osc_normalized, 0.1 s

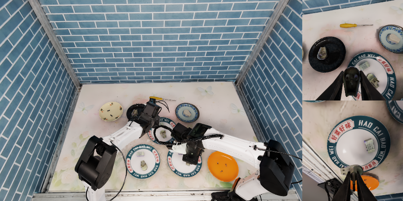R 180 -128 84, -4 -4 -100, 89 -45 -1, 12. L 416 33 100, 62 -21 -76, -31 -95 1, 36. Camera -78 74 899, 61 -5 -79, -10 -99 -1

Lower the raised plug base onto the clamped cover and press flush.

[0.024, 0.016, 0.174, 0.018, -0.026, -0.075, 1.00, -0.034, -0.018, 0.000, -0.001, -0.003, -0.012, 0.33]
